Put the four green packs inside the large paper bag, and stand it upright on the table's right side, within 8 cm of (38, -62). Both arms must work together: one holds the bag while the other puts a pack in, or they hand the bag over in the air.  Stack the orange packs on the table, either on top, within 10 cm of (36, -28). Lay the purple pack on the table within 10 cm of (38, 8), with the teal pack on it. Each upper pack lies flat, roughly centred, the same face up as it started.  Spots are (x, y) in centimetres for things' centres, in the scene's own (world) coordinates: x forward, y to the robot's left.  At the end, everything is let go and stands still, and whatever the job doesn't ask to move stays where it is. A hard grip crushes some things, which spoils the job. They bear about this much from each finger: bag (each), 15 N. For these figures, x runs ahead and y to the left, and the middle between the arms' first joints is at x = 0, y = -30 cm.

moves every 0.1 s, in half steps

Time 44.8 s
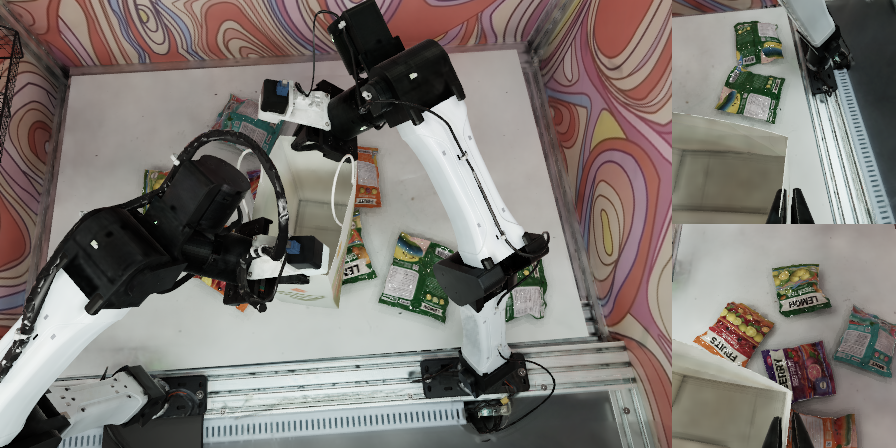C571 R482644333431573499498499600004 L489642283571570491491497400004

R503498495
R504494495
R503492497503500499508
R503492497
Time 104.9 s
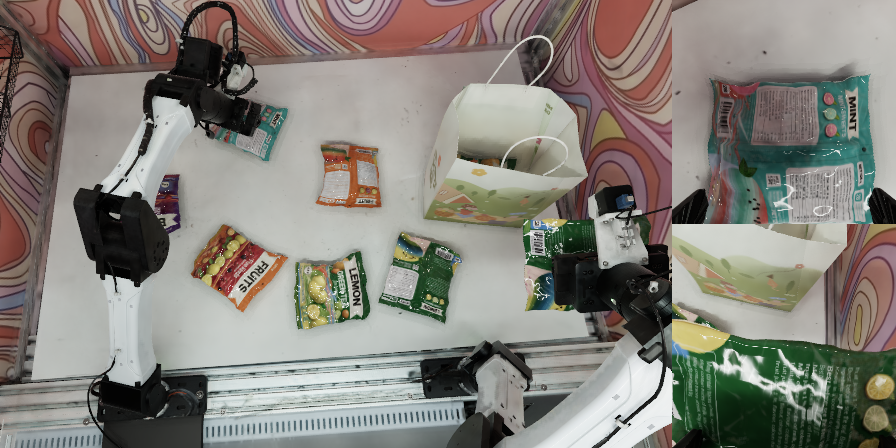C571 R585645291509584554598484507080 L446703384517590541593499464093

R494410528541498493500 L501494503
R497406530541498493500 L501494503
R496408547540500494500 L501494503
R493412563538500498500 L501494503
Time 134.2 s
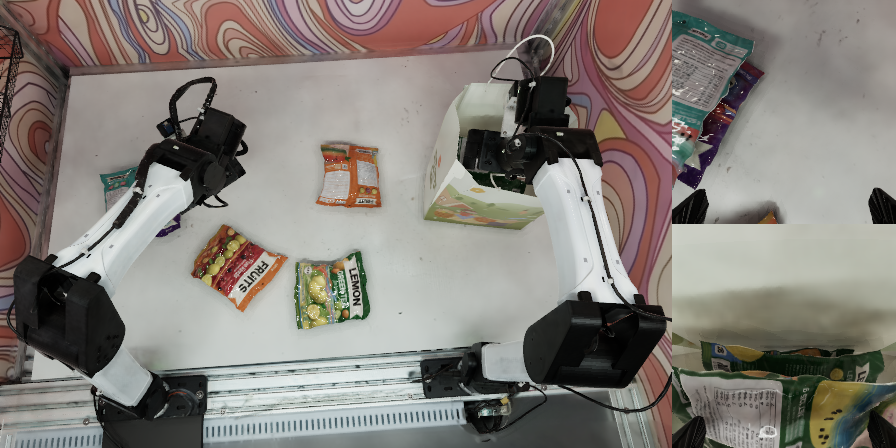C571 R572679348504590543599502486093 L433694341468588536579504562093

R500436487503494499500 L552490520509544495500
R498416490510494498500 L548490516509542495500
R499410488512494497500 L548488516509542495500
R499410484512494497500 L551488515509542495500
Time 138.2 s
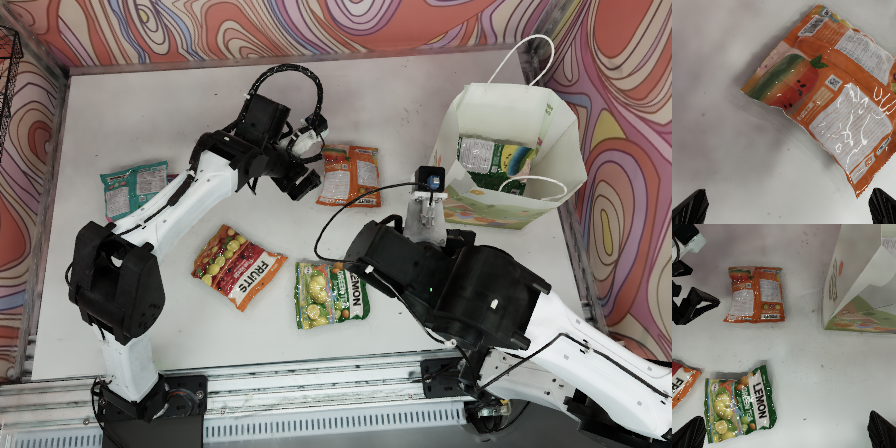C571 R524648301498580560600506495093 L483700352541586531561499421093

R462572487475494493500 L549500499502538492500
R456586486468492492500 L555502499502542490500
R463570489474494490500 L547502498502534492500
R463570489475494493500 L547504493500534491500
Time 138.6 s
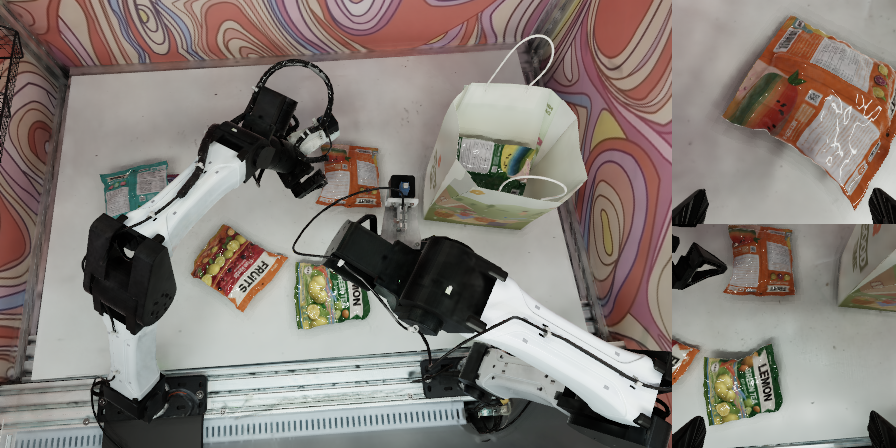C571 R518658299498587549600504498093 L487700353545586525549499413093

R464572488474492494500 L549504494500538491500
R460588486468490492500 L555502499501542489500
R467570489474492490500 L545504494500534491500
R467572489474492490500 L544506490499534493500
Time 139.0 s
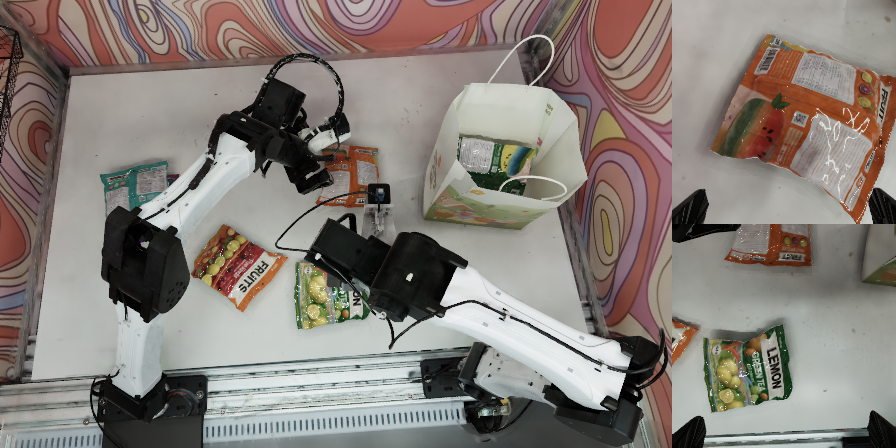C571 R512668297497593537600503501093 L492700354549585518536499407093

R467574487473492492500 L547506489499538493500
R463588485469490490500 L555504495500542491500
R473572487476492491500 L544508490498534490500
R471572487475492493500 L541510484495534491500
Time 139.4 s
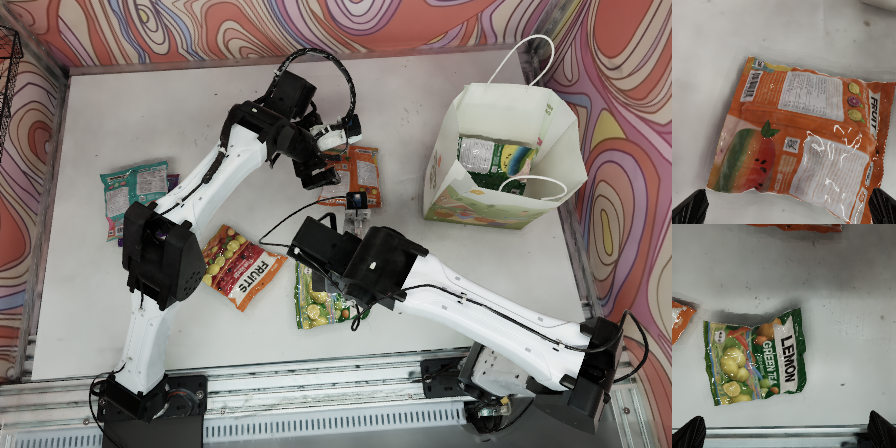C571 R506679295497597526600502504093 L497701355552585511522500402093

R469574486474492494500 L542510482494536493500
R467584485470490493500 L549506490498540490500
R475576486474492490500 L542508484495534491500
R479566488477492492500 L529512476492524494500
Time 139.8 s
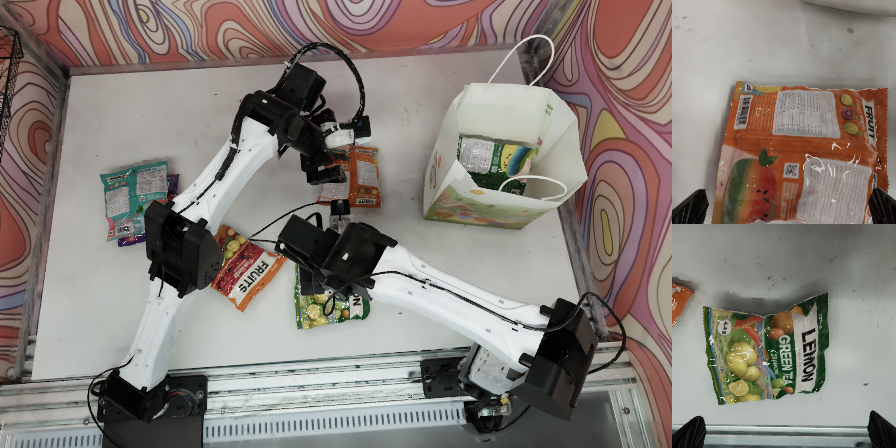C571 R501689294496599514600503507093 L502701357554584505508501400093

R484554488479492493500 L516510474492516494500
R488552488482494492500 L514506480493512492500
R492552488482494492500 L516504485495510491500
R496546489485494491500 L517502488495508491500
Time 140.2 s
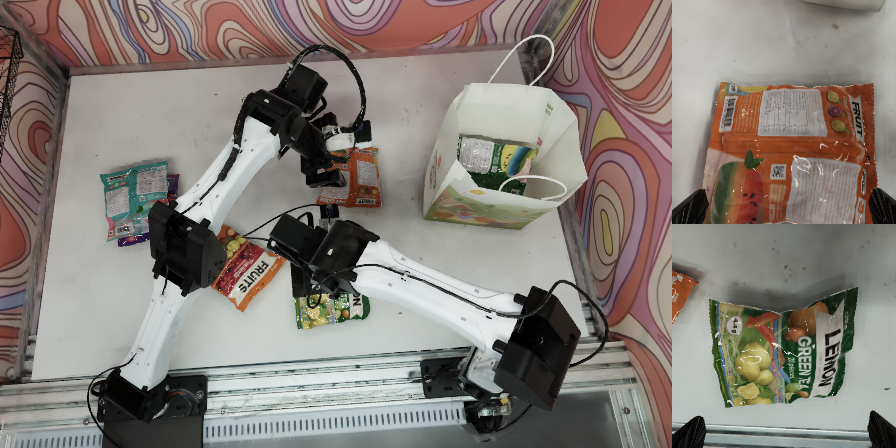C571 R497694293495600508599504509093 L502701355554584501504499400093

R501540489485494491500 L515502492497506492500
R502538490487496490500 L511504496498504495500
R504536491487496490500 L507504499
R504534491488496488500 L506506501
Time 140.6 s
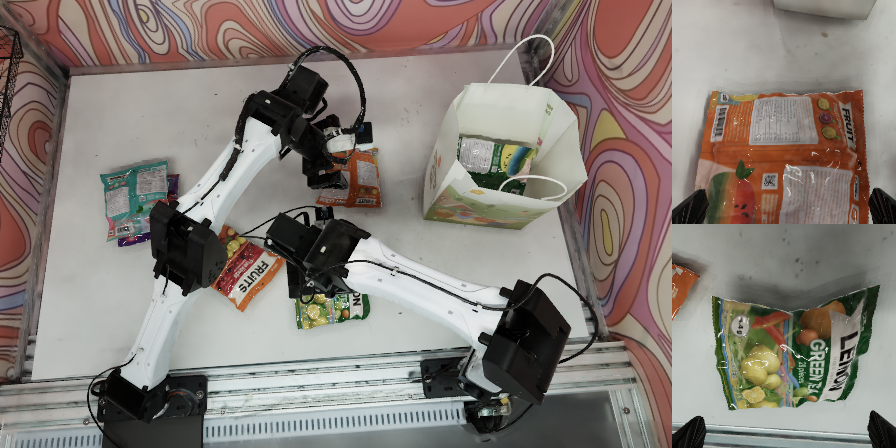C571 R495697292495600504599505510093 L503702353556583498502497400093

R505536489488496488500 L503502503
R509530491490496489500 L503498503
R510522493492498490500 L500496504
R512518492493498490500 L500496504
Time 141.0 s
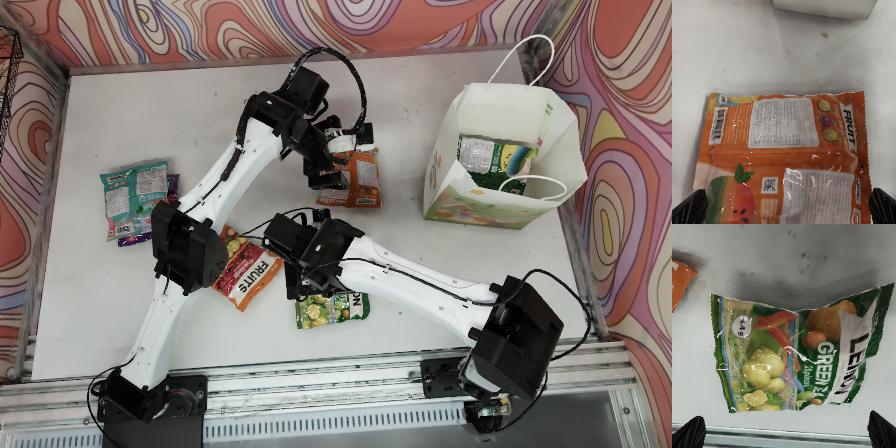C571 R494699292495600501599505511093 L504702354556583498502497400093

R514518493494498489500
R514518493494498489500
R514518493494498489500
R514516493494498489500
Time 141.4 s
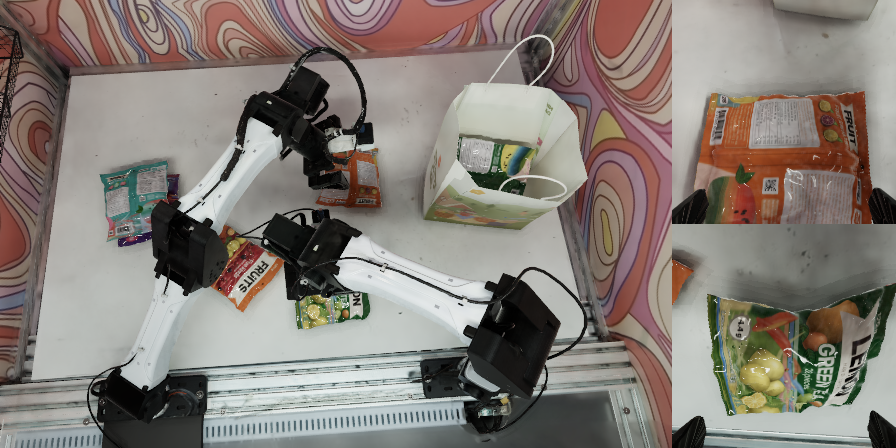C571 R494701292497600500599503511093 L504702354556583499502497400093

R513510495495498491500
R511504494496500494500
R508500497
R504498500
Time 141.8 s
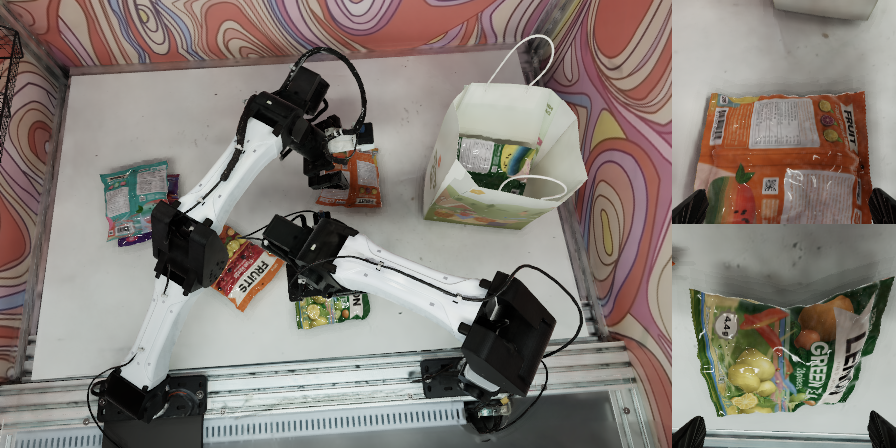C571 R496701291500600499599501512093 L504702354556583499502497400093

hold
hold
hold
hold
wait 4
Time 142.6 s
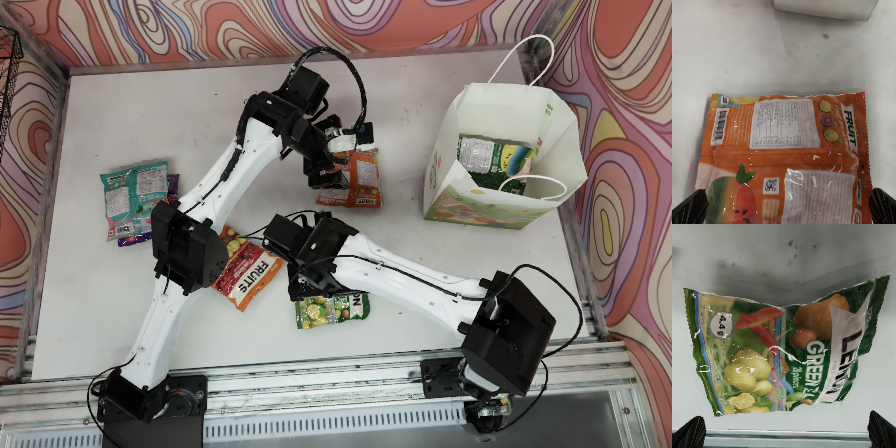C571 R496701291500600498599500512093 L504702354556583499502497400093

R499522502 L513514501
R500544500 L527530499
R500564500 L527550499
R500574500 L523570498
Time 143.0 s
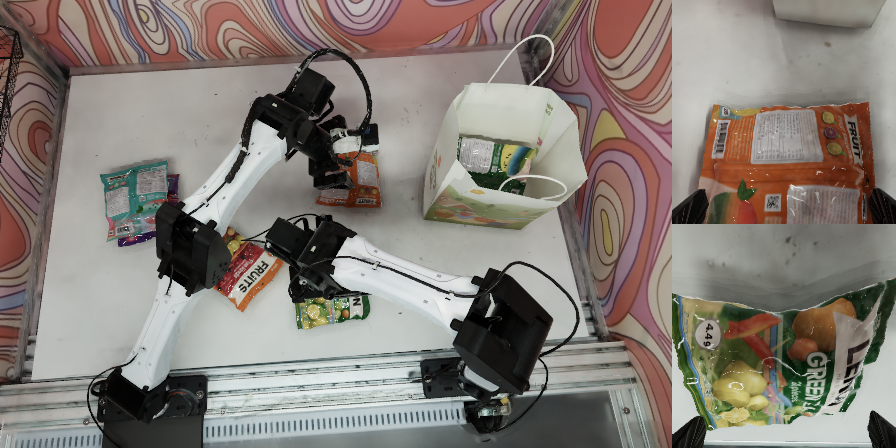C571 R497707291502600497599499511093 L507704354557582500501499400093

R495568502 L512580497
R491562505504500506500 L506578501
R491552505504500506500 L505570503
R493546506504500506500 L507560503
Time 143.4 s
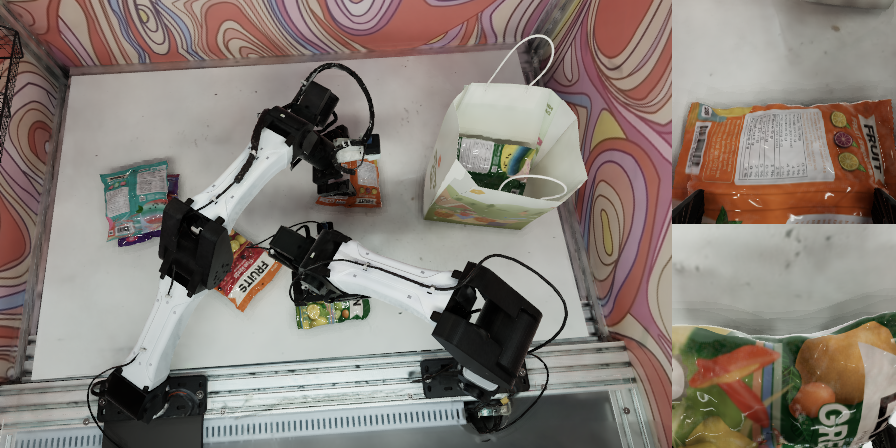C571 R497716291501600498599499511093 L508712354557582500501499400093

R494534504 L506550501
R497526503 L503544497
R497518501 L502538496
R500514500 L500534496
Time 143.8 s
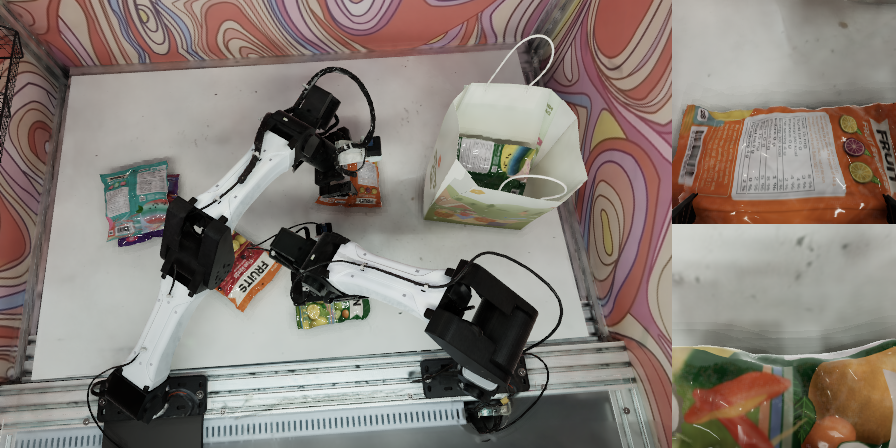C571 R496718291499600499599501511093 L509714354557582500501500400093

R503512497 L498530495497498503500
R505512498 L498530495496498505500
R506512496 L496530494496498505500
R506510496501498498496 L498522495497498503496
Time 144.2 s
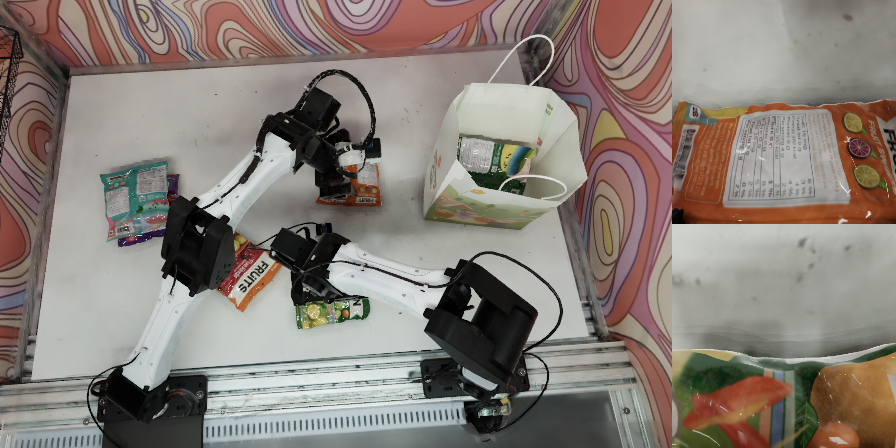C571 R496719291499600499599501511092 L509716354557582500502499400093

R503508497 L498514495
R500502500500498500495 L498508495497500501495
hold
L499500497
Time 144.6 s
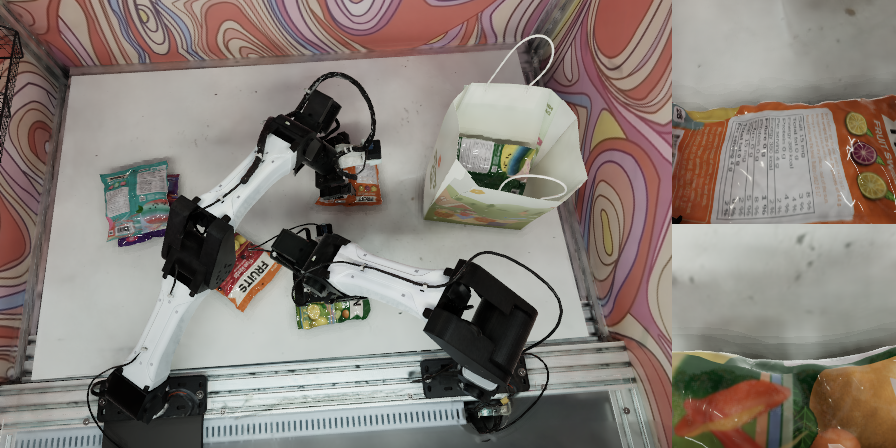C571 R496719291499600499599501512088 L509718354557583500502499400088

hold
R501500498
R503498499
R503498499500500500495 L499498497497500501495
R501498498500500500495 L499498497497500501495
R501498498500500500495 L499496497498500499495
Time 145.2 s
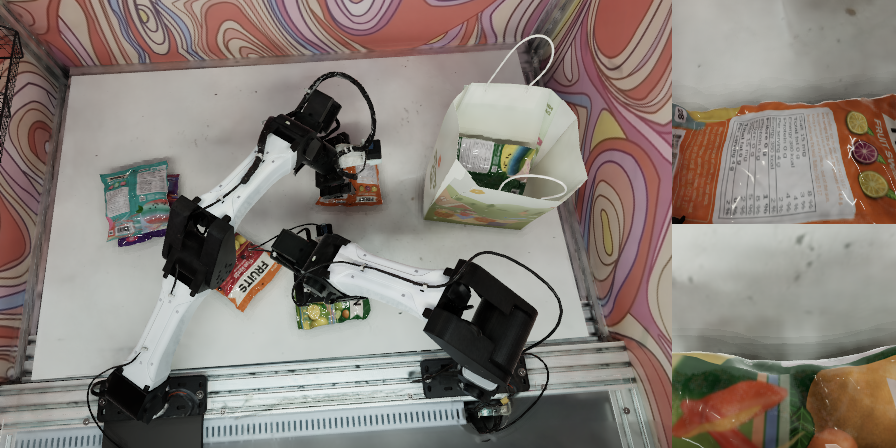C571 R496719291500600499599501512085 L509718354556583500502498400085

R501496498500500500495 L501496498500500500495
R501496498500500500495 L500494500500500500495
R501496498500502500495 L501494498500500500495
R501496498500502500508 L500494500500500500508
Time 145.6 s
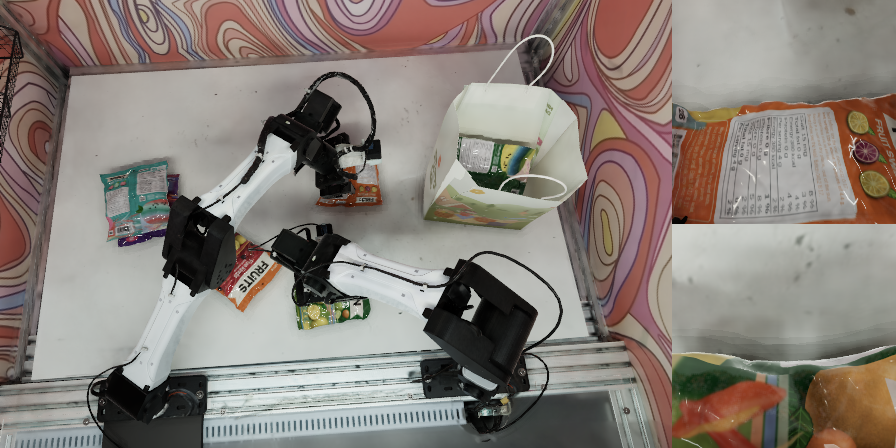C571 R496719291500600499599501512084 L509718354556583500502498400084

R501494498 L500494500
R502458501 L500464500
R502420501 L502434501503500497500
R502384501 L503406503504500495500
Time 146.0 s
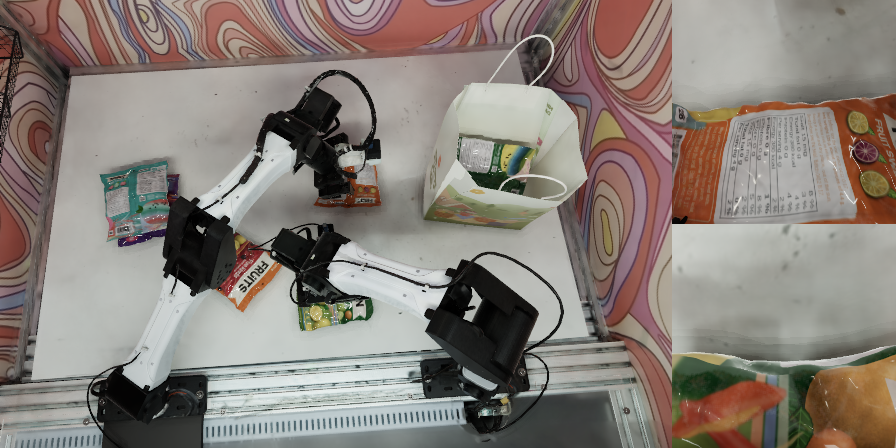C571 R497716291502600498599498512084 L508715353555584498502496400084

R496356505505500504500 L506388507507500494500
R510360507511502505500 L506408507507500494500
R530378507513504501500 L500450500
R547394508514506498500 L495494491
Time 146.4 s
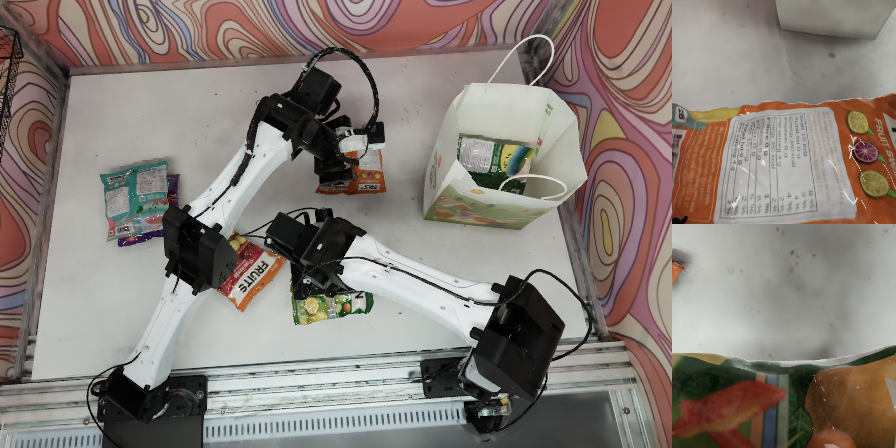C571 R497697292498600501599502512084 L509702354557582501502500400084

R535424510512506497500 L497502492
R537424519520506500500 L500496500
R542420524524508500500 L503494503
R548406529531510504500 L505490504
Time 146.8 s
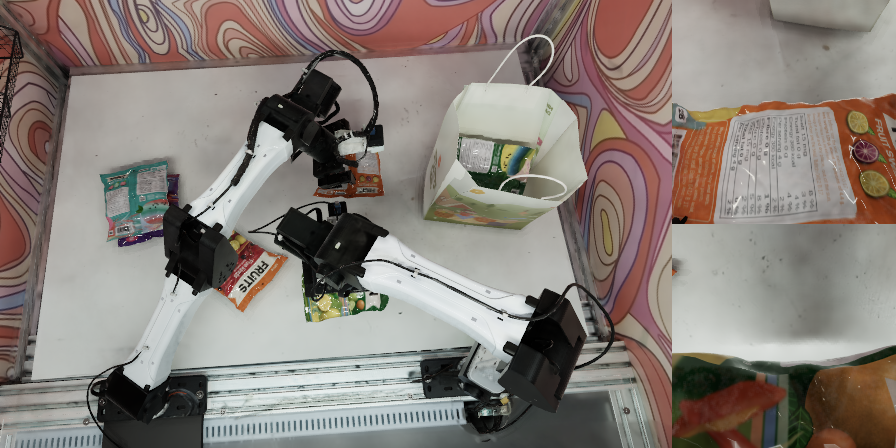C571 R503689293500600507599499510084 L508703353556583499502498400084

R539414529529508505500 L505490504
R541412530531508505500 L505490504
R543414531530510503500 L505490504
R548406533533510504500 L503490503
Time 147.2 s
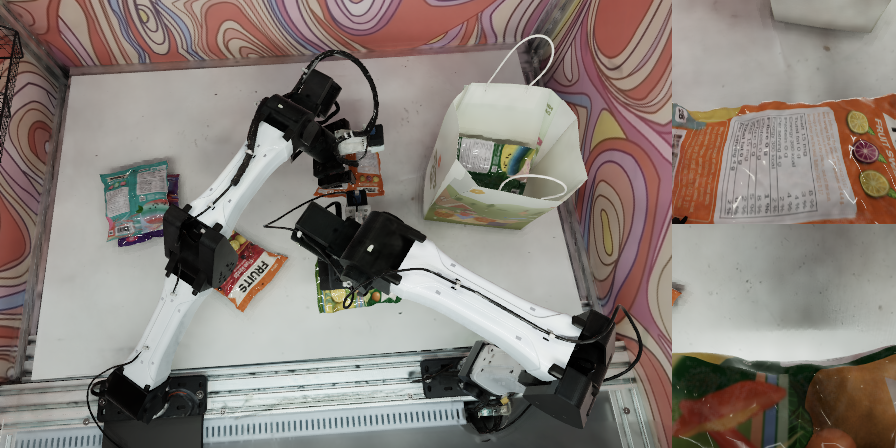C571 R509678295499598518600499507084 L509703353556583500502498400084

R541416530529508505500 L503492503
R544414529531508505500 L502492501
R546412530531508504500 L502488501
R550404534536508503500 L502490501
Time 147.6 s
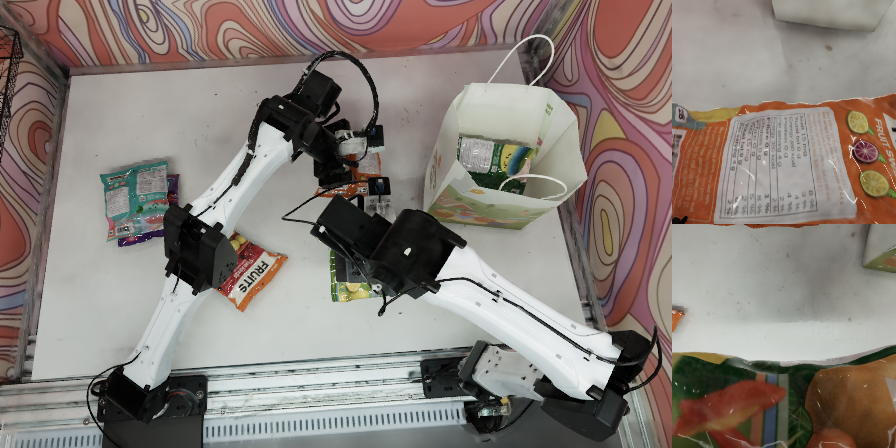C571 R516668298499596528600500503084 L509704354556583500502498400084

R541414530531506504500 L502486501
R546412530533506504500 L502486501
R547412531534508503500 L502486501
R553402533536508503500 L502488501
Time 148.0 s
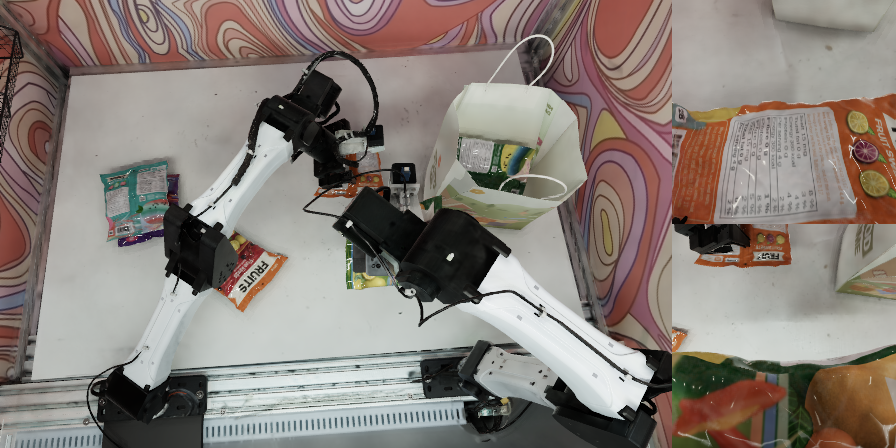C571 R522658301499592539600501500084 L509704354556583500502498400084

R544414529531506504500 L502488501
R547412531533506504500 L502488501
R551412533534506503500 L500490500
R556404537537508502500 L499494497
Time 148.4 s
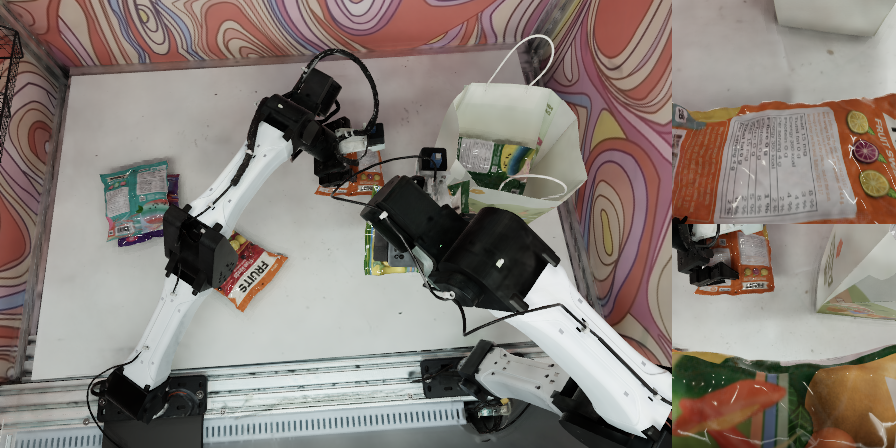C571 R529648304500588548600502497084 L509703354557582501502499400084

R545414532534506503500 L499498497
R548416535532506502500 L499498497
R553418542532506502500 L499498497
R560410552535508501500
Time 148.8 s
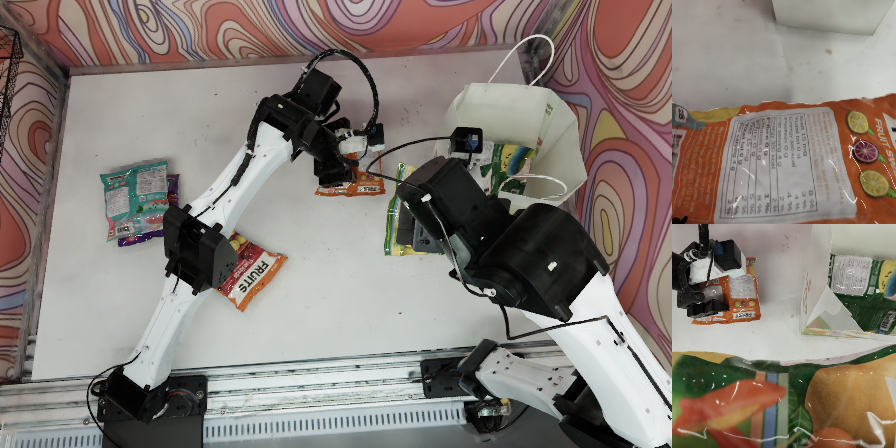C571 R537640308502583556600502494084 L509703354557582500502499400084

R547422542532504502500
R543422549534502503500
R545422556534502503500
R552414568536502503500
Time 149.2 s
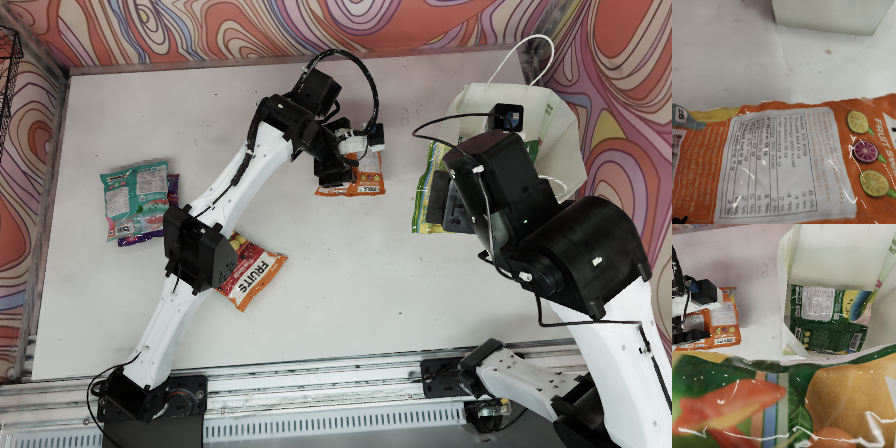C571 R547633314507578562599500489084 L509703354557582500502499400084

R532422559533498504500
R526428563531496504500
R526432572530494503500
R536430583532496502500
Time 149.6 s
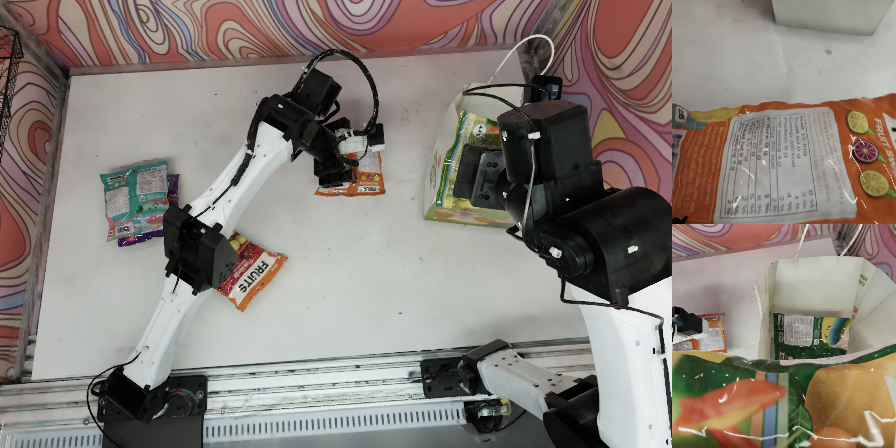C571 R555628321509574566599500486084 L509703354557582500502499400084

R525432574532496502500
R524430573532494502500
R528424577535494501500
R540420585537496502500
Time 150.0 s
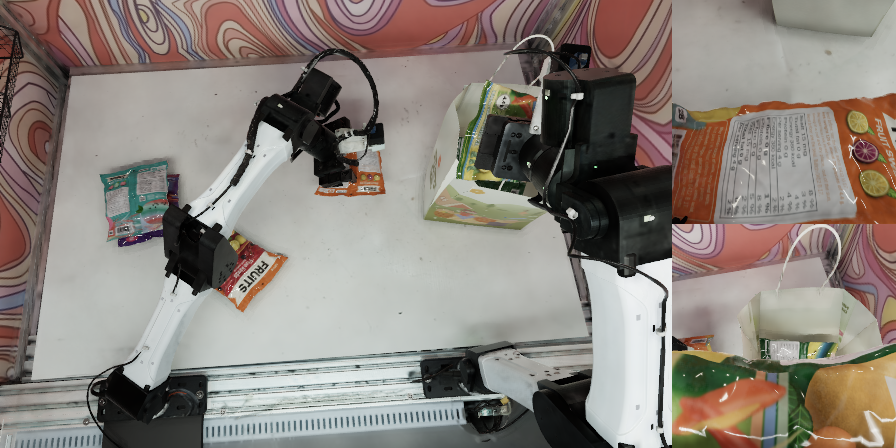C571 R562625330511571569599499485084 L509702354557582500502499400084

R531426576535496501500
R521426569533494500500
R516426560533494500500
R518426557533496500500
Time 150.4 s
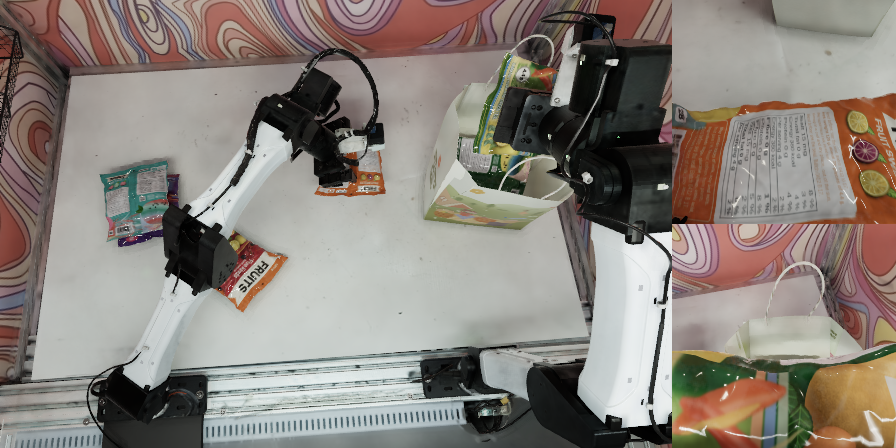C571 R567622337512568572599499485084 L509702354557582500502499400084

R518430550531498499500
R514432546531498499500
R511434543529496498500
R510436540529498500500
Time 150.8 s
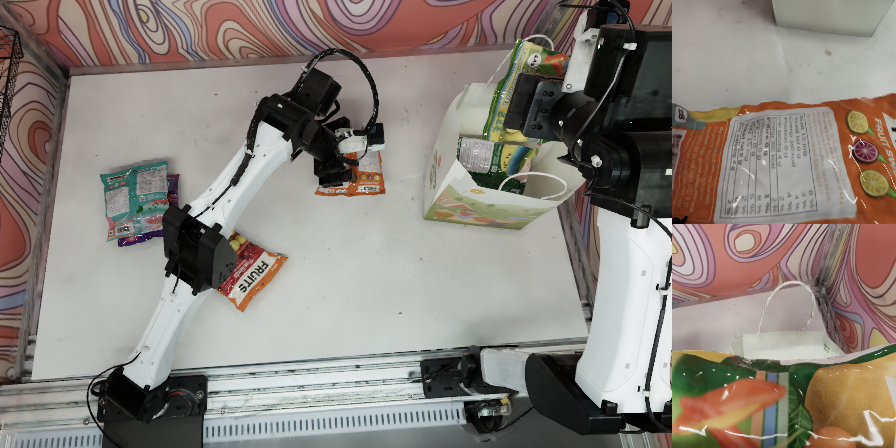C571 R570621341512566574599499485084 L509702354557582500502499400084

R509436537529498500500
R509438537529498500500
R510438536529498500500
R507438532529498500500
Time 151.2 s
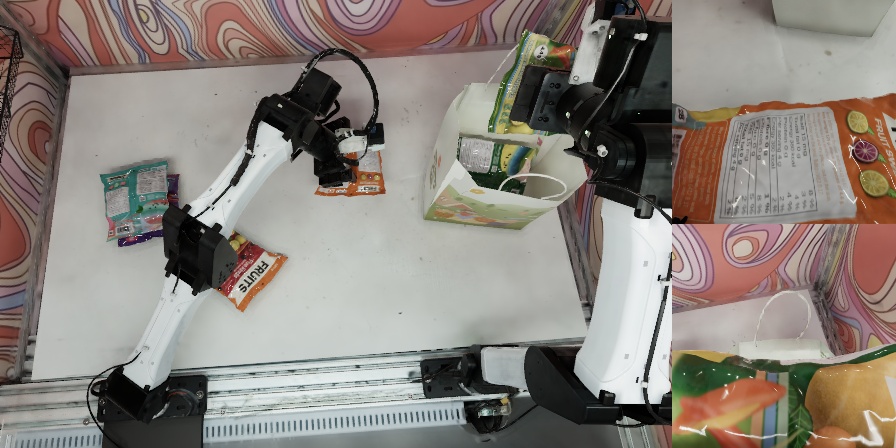C571 R572620343512566575599499484084 L509702354557582500502499400084

R504438530527498499500
R499440526527498499500
R500442524527498499500
R500446520525498498500
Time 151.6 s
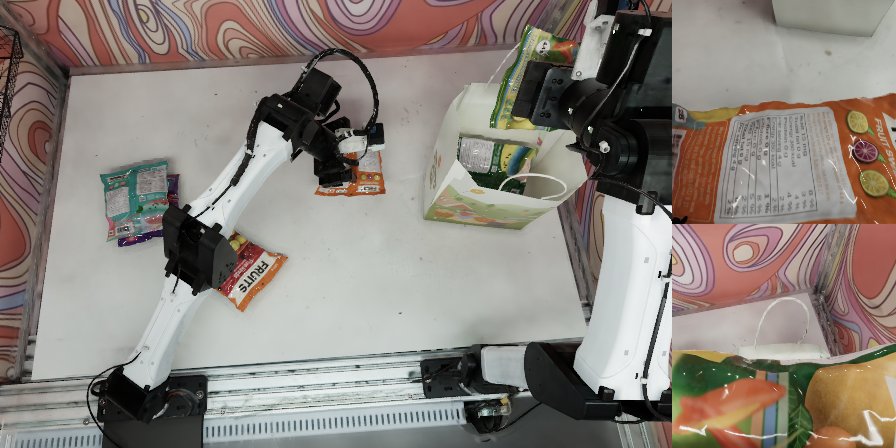C571 R572619344512564575599499485084 L509702354557582500502499400084

R500446520525498498500
R501450518522500499500
R500458515520500500500
R499472511513500500500
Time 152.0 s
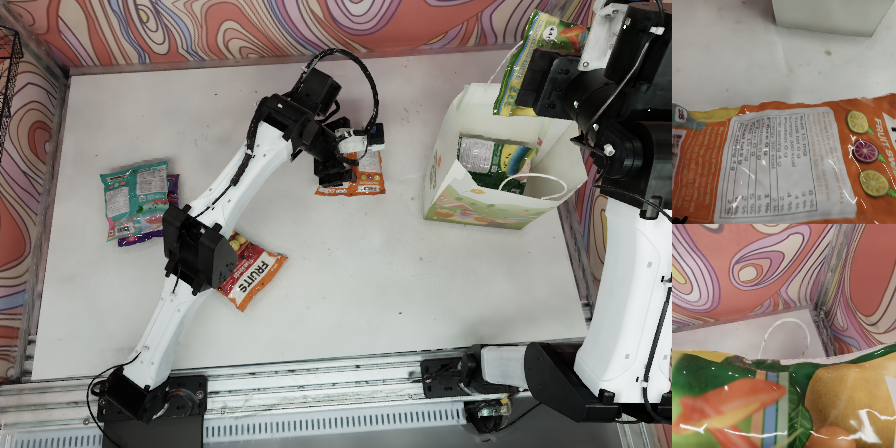C571 R572613346512558581599500485084 L509702354557582500502499400084

R501486507506500501500
R499494502
hold
hold
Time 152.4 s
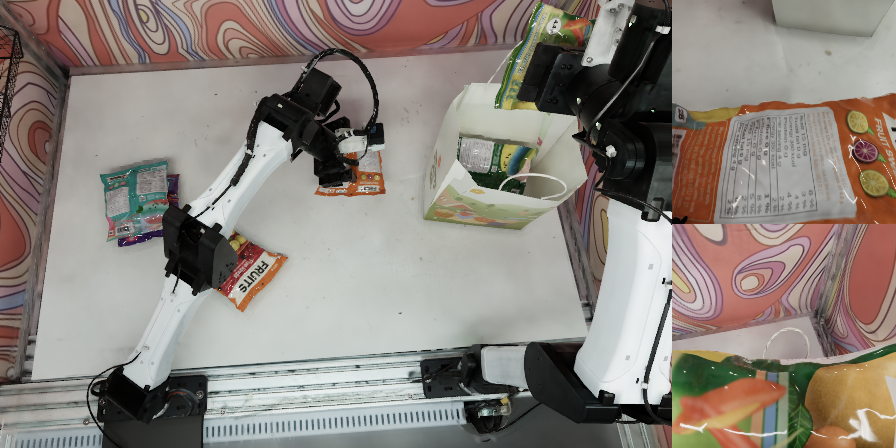C571 R572611347512556582599501485084 L509702354557582500502499400084

R500506500
R500506500
R500506500
R500506500
R500506500
R500506500
R500504500
R500536500493500501500 L483480490
R501566498486500502500 L466460482503500499500
R500578496484500501500 L462446482
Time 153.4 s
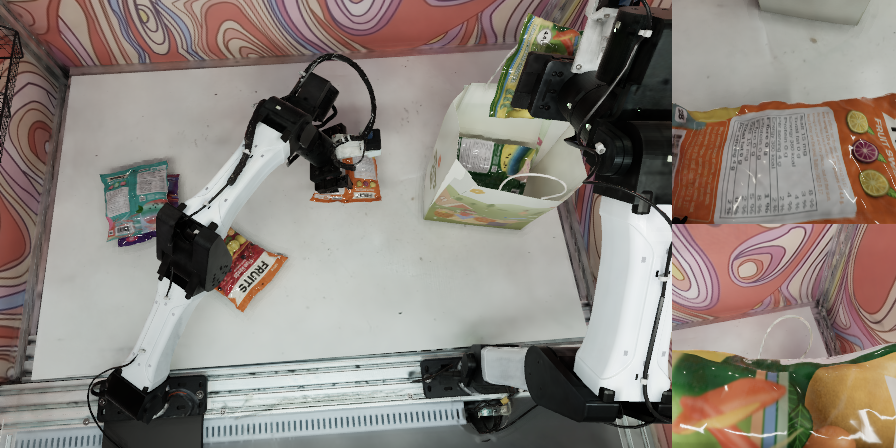C571 R572620347511562578599500486084 L506702349554584496502494400084

R501566494488502503500 L461448480510500493500
R500552491495502502500 L454470476511500494500
R501548489497502503500 L444502459505502498500
R501556489494502504500 L448520460505502498500
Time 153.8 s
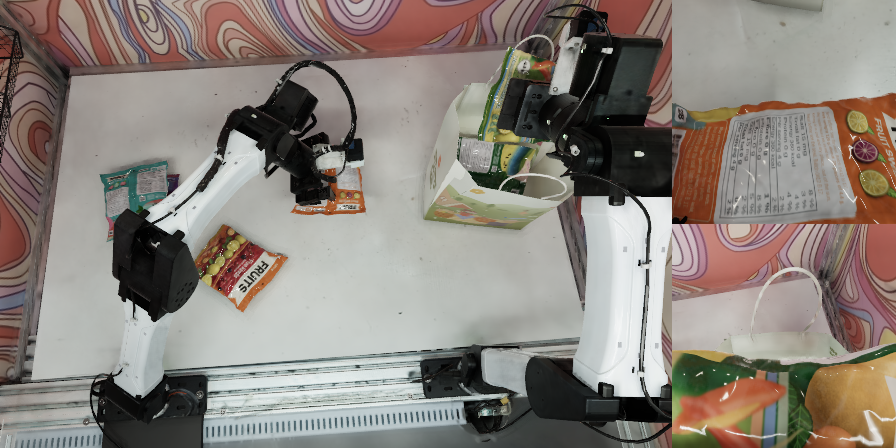C571 R572633346511569571599499486084 L497698340554584496503494400084

R501562494493502506500 L454528466509502495500
R501558494493502506500 L463526474510502493500
R500562496489502506500 L484540492511502494500
R500562496487502505500 L502554510512502492500
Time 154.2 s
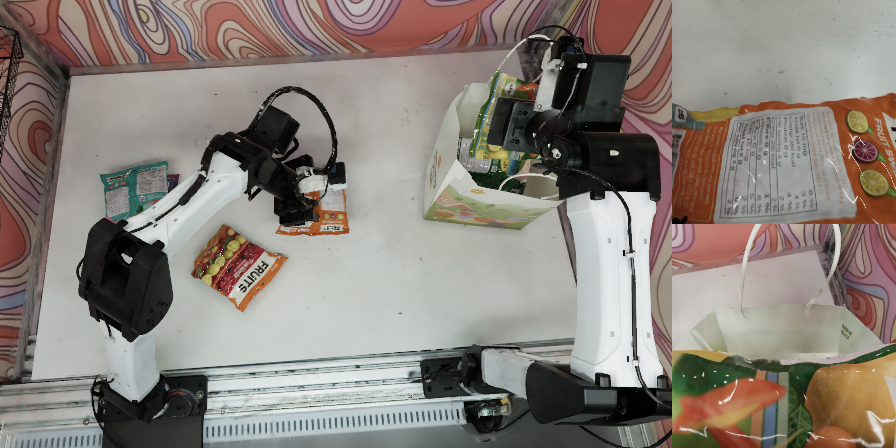C571 R572645346510575565599500485084 L490703333554584496503494400084

R500542496491502505500 L508546517510502493500
R501554498487502505500 L510556516509502495500
R501564503482502505500 L516566518506502496500
R501584503475502506500 L512574512
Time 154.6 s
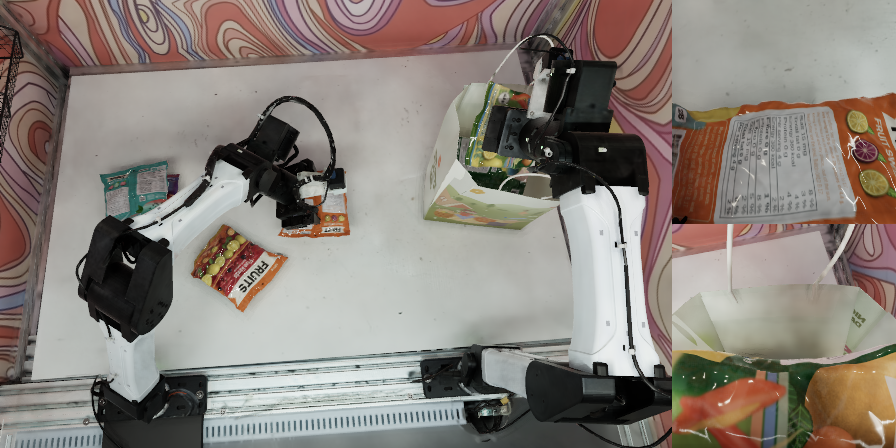C571 R572653346509580560599500485084 L491708334556583500503498400084

R501596503468502507500 L508578510
R500596500468504507500 L504568506497500501514
R499592497468504507500 L502554505497500501510
R498568490478502505500 L502542505497500501507
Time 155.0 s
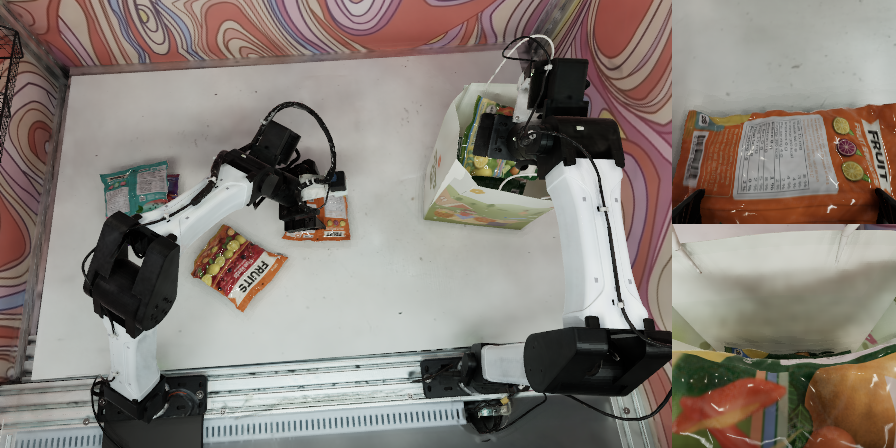C571 R572666348507588548599501484084 L492712335557582501502500400093

R500540487485502504500 L499542502
R500518485492502503514 L487516499496500505500
R500508487495502502510 L479488497496500505500
R499508488495502502506 L478480496495500506500
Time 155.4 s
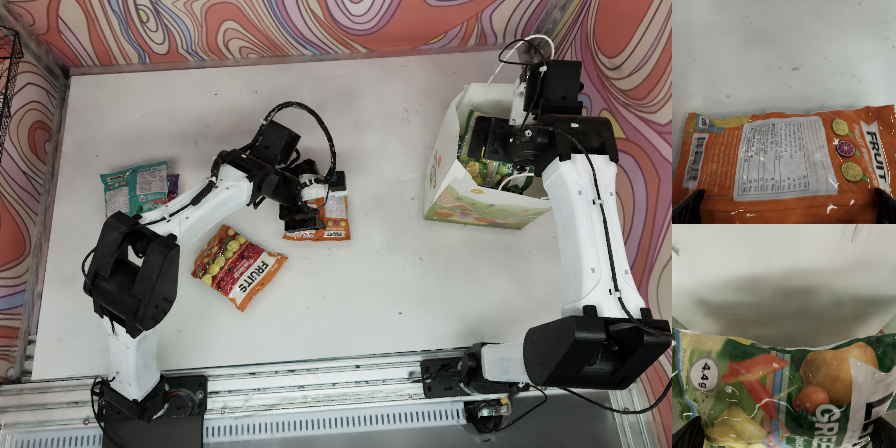C571 R572669348506589546599501484093 L492712335557582500502498400093

R500508487493502501500 L473452496496500505500
R500510485493502501500 L469420501
R500510485493500501500 L472416503501498503500
R498480481496494500500 L461428489500488509500
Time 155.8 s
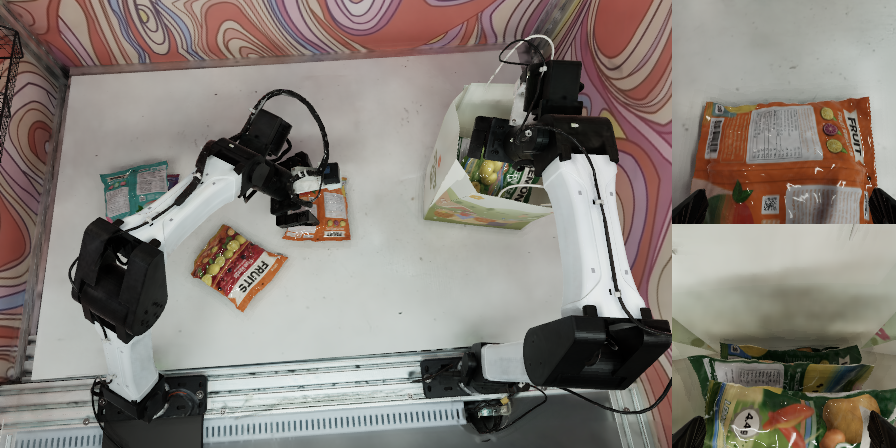C571 R572669347506589545599501483093 L489703335557582500503498400093

R497448479500490500500 L449452472495478515500
R495438482503488499500 L446478468493476521500
R495416487512488497500 L440498468491472524500
R495410482517488497500 L440512472491468529500
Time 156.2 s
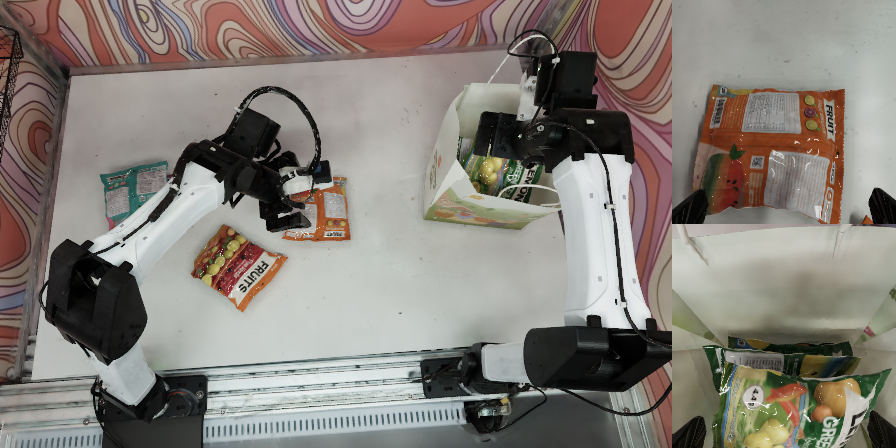C571 R572661346505588547599502486093 L483696331553585504512497401093

R497412483518490495500 L441520470491466529500
R498402486524492496500 L440516472491464529500
R497400488527494495500 L440512472494464528500
R498406490527494495500 L445512472494466528500
